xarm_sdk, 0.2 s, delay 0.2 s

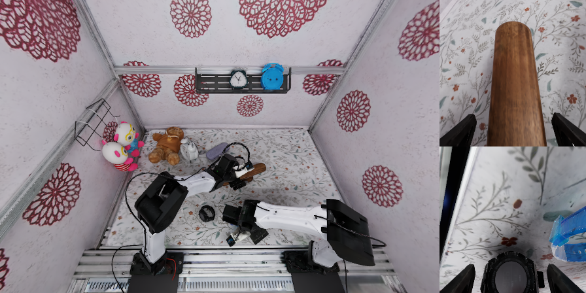R 124 -87 37, 13 -23 -96, 85 52 -1, 75. L 362 -57 73, 42 -65 -63, -91 -33 -25, 81. Camera -58 59 799, 64 -1 -77, -1 -100 0
right.set_servo_cartesian([124.0, -86.6, 37.2, -179.7, 15.4, 121.4])
right.set_gripper_position(709)
left.set_servo_cartesian([362.3, -57.0, 73.0, -158.1, -46.9, -86.1])
left.set_gripper_position(771)

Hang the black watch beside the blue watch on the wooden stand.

right.set_servo_cartesian([126.7, -90.6, 32.3, -180.1, 15.5, 120.1])
right.set_gripper_position(700)
left.set_servo_cartesian([363.4, -60.5, 74.4, -157.3, -47.5, -86.4])
left.set_gripper_position(763)
